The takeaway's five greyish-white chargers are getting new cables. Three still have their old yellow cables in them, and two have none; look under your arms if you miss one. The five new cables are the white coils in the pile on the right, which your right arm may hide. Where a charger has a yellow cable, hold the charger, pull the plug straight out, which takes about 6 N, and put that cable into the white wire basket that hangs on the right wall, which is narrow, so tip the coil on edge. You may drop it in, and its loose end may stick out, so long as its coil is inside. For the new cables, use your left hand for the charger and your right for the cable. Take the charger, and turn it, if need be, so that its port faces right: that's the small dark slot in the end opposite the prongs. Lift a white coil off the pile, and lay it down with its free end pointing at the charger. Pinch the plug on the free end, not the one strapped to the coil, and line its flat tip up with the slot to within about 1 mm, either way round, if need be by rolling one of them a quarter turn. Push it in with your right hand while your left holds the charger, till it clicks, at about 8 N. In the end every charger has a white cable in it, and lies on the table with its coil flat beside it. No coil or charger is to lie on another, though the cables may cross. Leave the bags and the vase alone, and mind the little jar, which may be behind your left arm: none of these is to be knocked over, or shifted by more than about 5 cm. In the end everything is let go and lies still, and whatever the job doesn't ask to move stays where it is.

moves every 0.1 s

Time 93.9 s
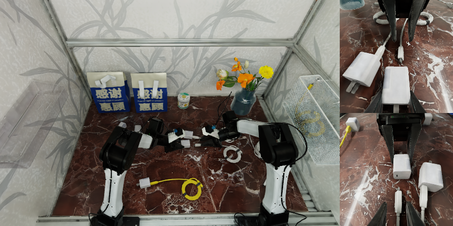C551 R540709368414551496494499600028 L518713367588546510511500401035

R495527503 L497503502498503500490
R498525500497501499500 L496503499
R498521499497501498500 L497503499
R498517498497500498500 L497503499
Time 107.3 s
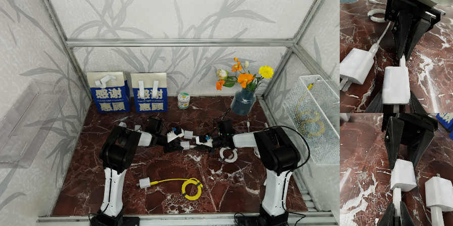C551 R531713364413548509497477597010 L517713364589546502509488401035

R498499499
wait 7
R493500496500498501490 L503501499
R488500492499496502490 L506501496500501500490
R482499487499493503490 L509502493500503500490
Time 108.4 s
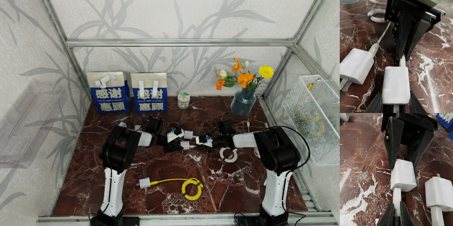C551 R531713364413548509497477597010 L517713364589546502509488401035

R477499482498491504490 L513503491499504500490
R472498476498489505490 L516504488499505500490
R467498471497486506490 L520505486499506500490
R469498472497487506490 L519505486499505500490
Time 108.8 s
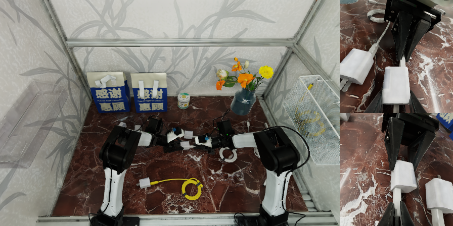C551 R531713364413549509497476597010 L517713364589546502508489401035

R470498472497487506490 L519505487499505500490
R479499482498491505490 L513503492499503500490
R489500491499495503490 L506502496499501500490
R495500497499498502490 L503501499499500500490
R501501502500500501490 L499500502499499500490
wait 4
R500501501500500501526 L500500501499499500524
R500501501500500501526 L500500501499499500524
R500501501500500501520 L500500501499499500522
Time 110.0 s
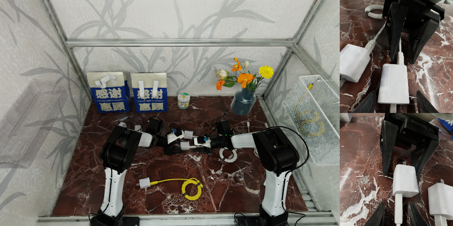C551 R529713363413548508495475597034 L517715363588547501509487401057

R506501505 L500494505
R508502506 L499495506
R506502504 L499495506
R505502504 L499495505
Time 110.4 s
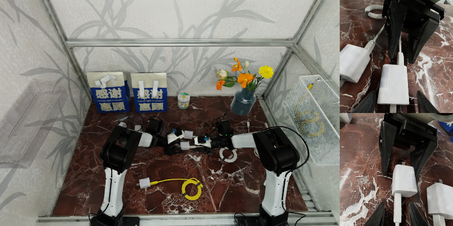C551 R529712364412548508496475597035 L517714363588547501509486401057

R511492501 L494484504
R517482499 L489473503
R505474485497498498493 L483461503
R489465471498496496493 L478450503504500498500
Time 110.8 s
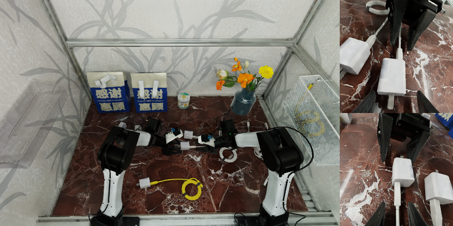C551 R533710363413549508498480598031 L514713362587550501512481403057

R463465454497493494495 L469446488508500497515
R447475440494493491500 L460446472511500496515
R442488437490495488500 L451453453512500497508
R445496440489498487500 L448461446512500497500
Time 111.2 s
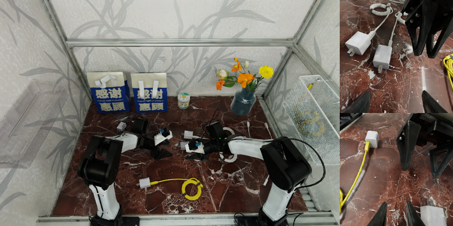C551 R515701343415553494483485597028 L499703352585552507518483403072

R447499445490500486500 L449470443512501498500
R447499447491501486500 L450476442512501499500
R448500453493501487500 L451485439512502500500
R448498461495502490500 L451492437511503501500
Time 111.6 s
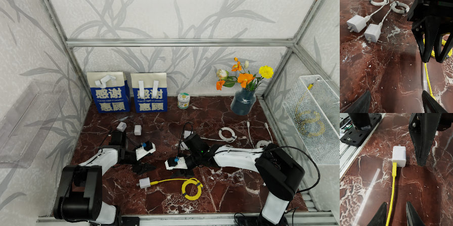C551 R497702322423561481474497597028 L479700334581556515525490404072

R460508479497504492500 L458499438510504502500
R473520491498506493500 L464504439509504502500
R487517503500506495500 L484508451509506502500
R492506508503505498500 L498510464508506503500
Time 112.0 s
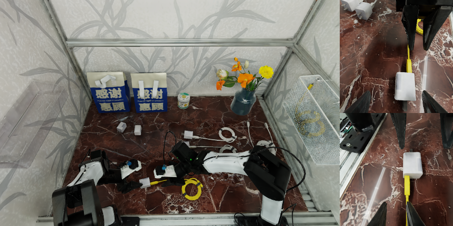C551 R490707315428566478475505597028 L467705317578559518529492405072

R493496511504504501500 L507503482509507502500
R493493510505503502500 L504497495509504500500
R494494509505502501500 L502493503509503499500
R494494508505502501500 L502492504508502498500
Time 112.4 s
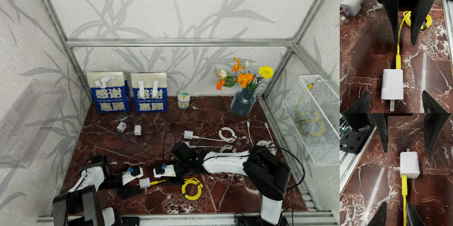C551 R489707316428566480477504597028 L468707313578561516525494403072

R495495507504502501500 L503492504507502498500
R496496504503501501500 L503492504507502498500
R498497502 L503492504506501498500
R498497500 L503493504505501498500
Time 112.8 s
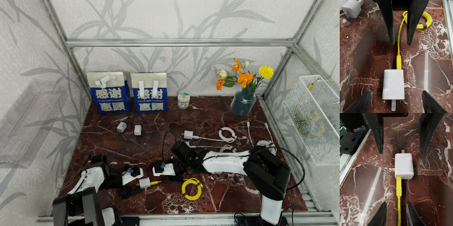C551 R488707318427566483479501598028 L468706314577561518524498403072

R499498499 L503494503503500497500
R499499498 L502496502502500497500
L501497502
hold
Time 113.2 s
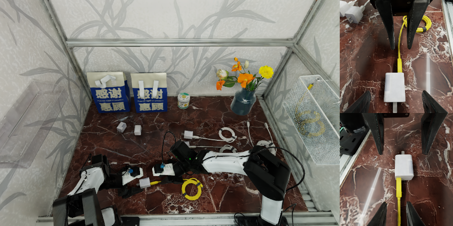C551 R488706318427566483479501598028 L469705314579558519523500403072

hold
hold
hold
R490503498 L500514502
R479508497 L501527503499499501500
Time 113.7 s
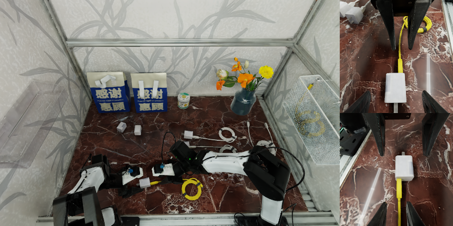C551 R486706317427566483478500598028 L469706315580558518523499403072

R477515497 L501530502
R482525499499500500500 L499525504
R493526501 L497514507503499502500
R497522503 L497508506502499502500
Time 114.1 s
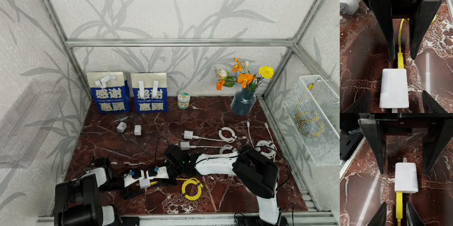C551 R481711316427565482477501597028 L469713315580558518523498403072

R498513503 L498504503
R500510502 L499503500
R501510501 L499503499
R502511500 L499503498
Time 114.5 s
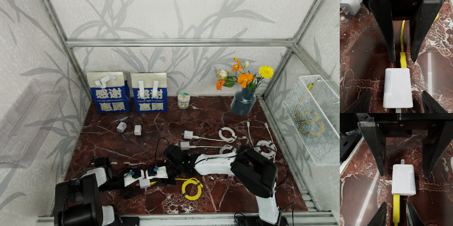C551 R480711317425564483477499597028 L469713316579558519524500403072

R503511499499501497500 L499503498
R503511499499501497500 L500502498
R503510499 L500502499
R503507499
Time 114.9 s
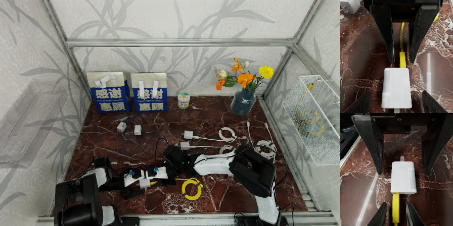C551 R480713317426565483478500597028 L469713315579558519524499403072

R502504499
R502502499
R502502499
R502502498
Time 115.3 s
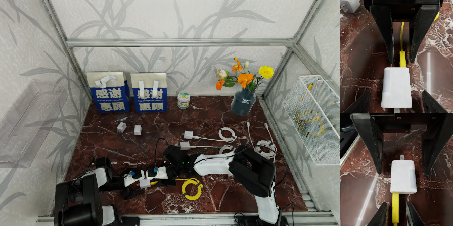C551 R480713317426566483478500597028 L469714315579558519524499403072

R502502498
R501501499
hold
hold
hold
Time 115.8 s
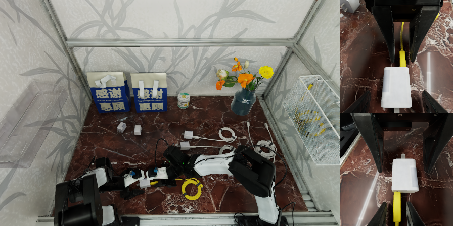C551 R481714317427566483478500597028 L469714315579559519524499403072

R500500500500500500471 L500500500501500500460
R500500500500500500471 L500500500501500500460
R500500500500500500490 L500500500500500500460
R500500500500500500492 L499499501500500500466
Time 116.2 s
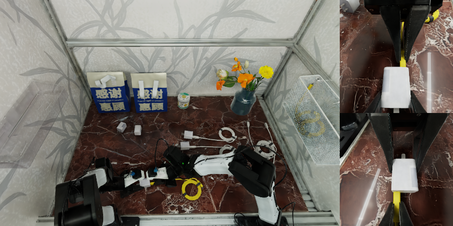C551 R481714317427566483478500597008 L469714315579559519524499403035

R500500500500500500492 L499499501500500500466
R500500500500500500492 L500499501500500500466
L500499500
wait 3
R506499502500501498492
R513498505500501497492
R521496508501502494492
R528495510501503491492
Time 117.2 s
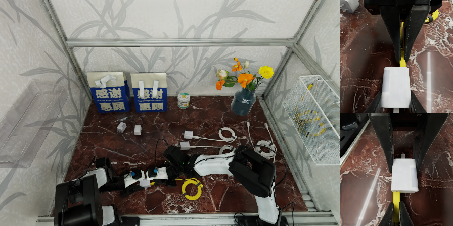C551 R481714317427566483477500597008 L470714315579558519524499403035

R531493512502504488492
R535493516503506486492 L498501502
R538494520503508483492 L495504503501500503490
R543496523503510480492 L493506503501500505490
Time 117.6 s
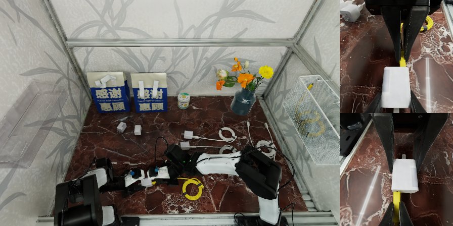C551 R483710317430570484477500597008 L472711315583552519523498403035

R540500522502509482492 L492509502500499507490
R539504520501509483492 L491512500499500508490
R537506519501508485492 L489514499499500510490
R537507519501508485492 L489515500499499510490
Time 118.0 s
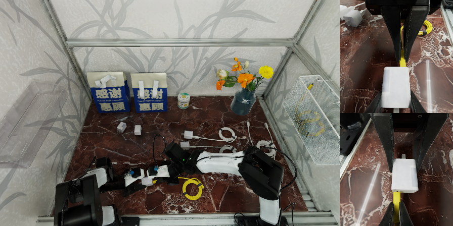C551 R484708317432572484477500597008 L472710315584550519523498403035

R537507519501509486492 L489515499499499510490
R537507519501509486492 L489515500499499510490
R537508519501509486492 L488515500499499511490
R536508519501509486492 L488515500499499511490
R536508519501509486492 L488515500499499511490
R536508519501509486492 L488516500499499511490
R536508519501509486492 L488516499498499511490
R536508519501509486492 L488516499498499511490
R537508519501509486492 L488516499498499511490
R500500500500500500492 L488516499498499511490
L488516499498499511490
R501500502 L488516499498499511490
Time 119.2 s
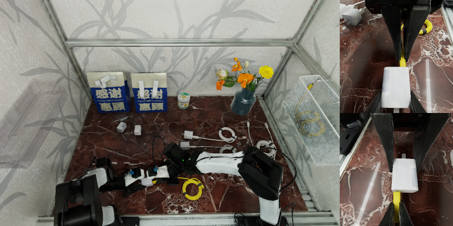C551 R484709317432572485477499597008 L472710315584551519523497403035

R504499503 L489514501499499509490
R505498504 L490512501500500508490
R505497503 L491512501500500508490
R506497503 L492512500500500508490
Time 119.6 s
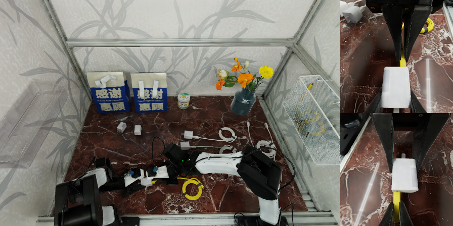C551 R483709317432572486477498597008 L471710315583552519524498403035

R506497503 L493511500500500508490
R506497502 L493511500500500508490
R506497502 L493511500500500508490
R506497502 L493511500500501508490
R506497502 L493512500500500507490
R506497502 L493512500500500507490
R506497502 L493512500499500507490
R532498515499506489492 L493511500499500507490
R558499527499512479492 L493511500499500507490
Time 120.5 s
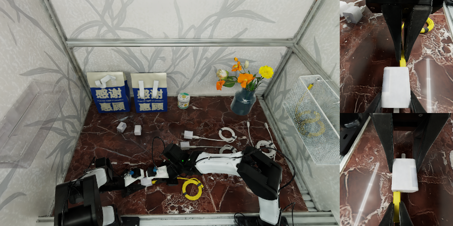C551 R485710318434573486478499598008 L471711315582554519524498403035

R560497528500513477492 L493512500499500507490
R555494526501512479492 L496508500500500505490
R530490511503505486492 L504499499
R516488502504501490492 L504499499
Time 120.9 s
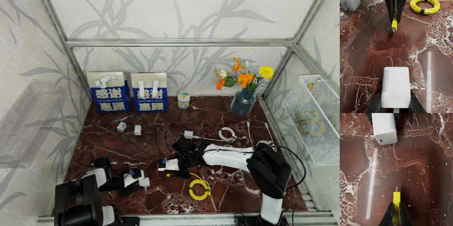C551 R501711326450586492493505600008 L468714315578560520525499403035

R508486503504499494492 L503499499
R503485503504499498492 L503499499
R498485503504498501492 L502499499
R497485503504498502492 L502499499
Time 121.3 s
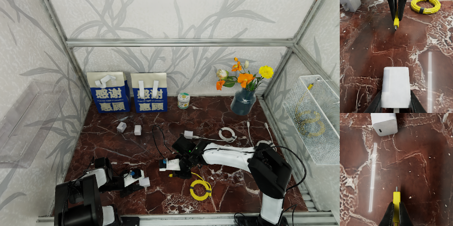C551 R504712325455589492494505600008 L469714316578559520525500403035

R495484503505498503492 L502499499
R495484504505498503492 L502499499
R494485504504498503492 L501499498
R495489503503498503492 L501499498
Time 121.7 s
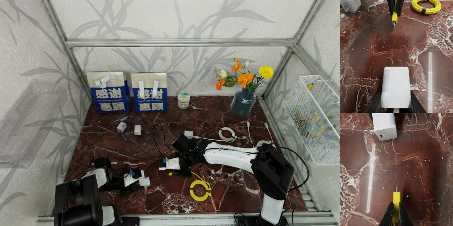C551 R503708326453588495492502600008 L469714316578559520525500403035

R497496501 L501499498
L501499498
L501499498
L501499498
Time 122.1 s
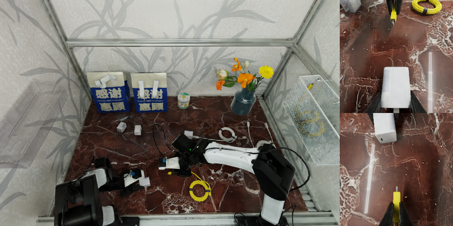C551 R502707327453588495491501600008 L469714316578559520525500403035

L501499498
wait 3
R501502499
R501502499
R501502499
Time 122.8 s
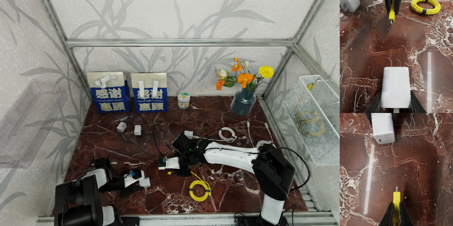C551 R502707327452588496491500600008 L469714315578559520525499403035

R501502499
R501501499
R501517499
R501533499
R501530499
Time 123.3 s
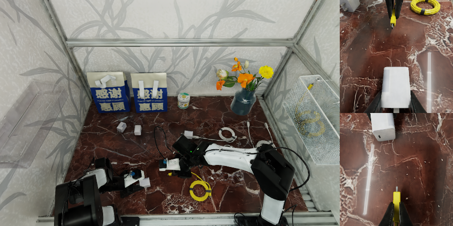C551 R503711326452588496491500600008 L469714315578559519525499403035

R499522500
R497511502500500500520
R497507502500500500520
R499508501499501499516
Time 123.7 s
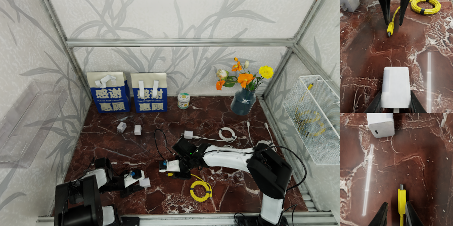C551 R502713326451587496491499600026 L469714315578559519525499403035

R500508500
R501508499
R501506499
R503489500
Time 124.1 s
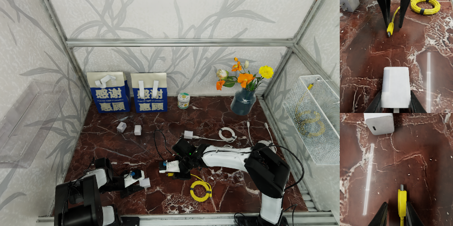C551 R502715326452588495491500600027 L469714315578559519525499403035

R505474501
R514465493499513497511
R520455487500526495511
R528458478500542492506
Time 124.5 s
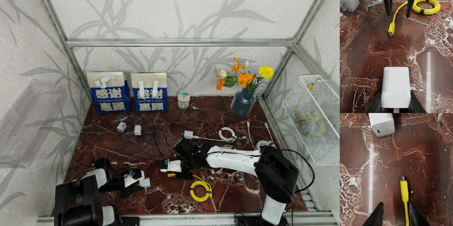C551 R506708323455589500503501600037 L469714315578559519525499403035

R536470471498553489500
R542487471495561486500
R547495474494567485500
R547500478494567486500
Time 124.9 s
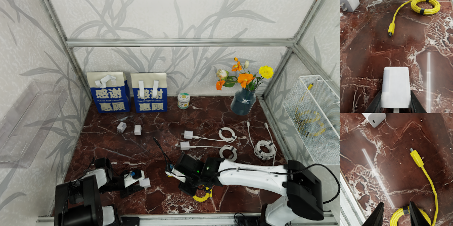C551 R514703310471595515551502586037 L469714315578559519525499403035

R547501480494565488500
R539506488497552491500
R531510494499540494500
R522506500501526496500
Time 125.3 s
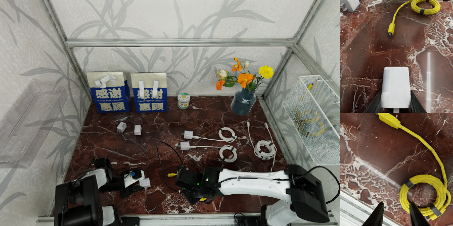C551 R523706304488598518584500555037 L469714315578559519525499403035

R514501503502516498500
R508497505503509499500
R507497505503505499500
R507497505504503499500
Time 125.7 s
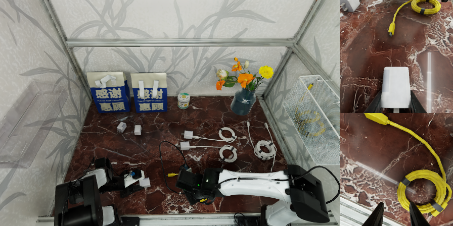C551 R524707304490598519588500547037 L469714315578559519525499403035

R507497505504503498500
R505496504503502499500
R503495503
R502495502
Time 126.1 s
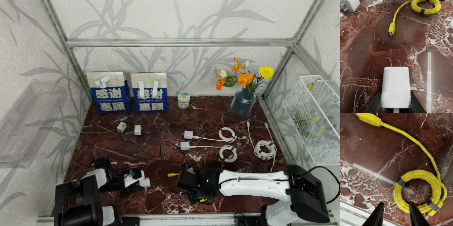C551 R525707305491597522589498546037 L469714315578559519525499403035

R501496501
hold
hold
hold
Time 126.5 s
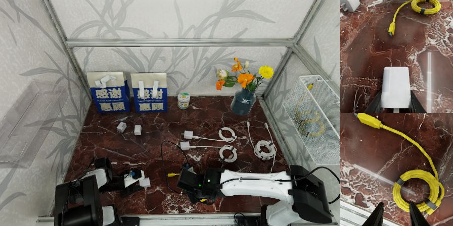C551 R526706305491597522589498545037 L469714315578559519525499403035

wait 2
R499512501499506501500
R499524502499512501500
R499531501499511501500
R497532502499508501500
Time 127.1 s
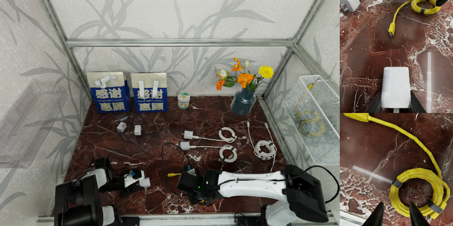C551 R527711305494597522592497539037 L469714315578559519525499403035

R495524502500505501500
R494517503500503502500
R494511503
R497509502
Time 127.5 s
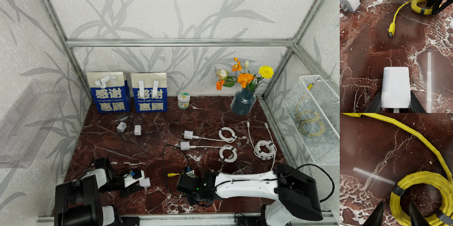C551 R526715305493597522593499537037 L469714315578559520525499403035

R498508501
R499507501
R500507501
R501508501
